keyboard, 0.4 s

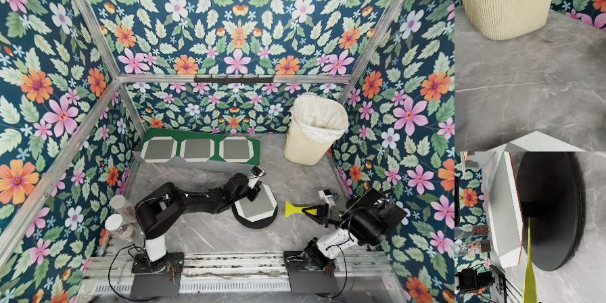R 341 780 316, -83 40 38, 40 91 -7, 7. L 154 748 434, 74 38 55, 62 -6 -79, 0. Camera 898, 1 77 64, 100 -1 0

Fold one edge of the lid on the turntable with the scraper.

R> x7 L> a3 f13 w1 k1 j2
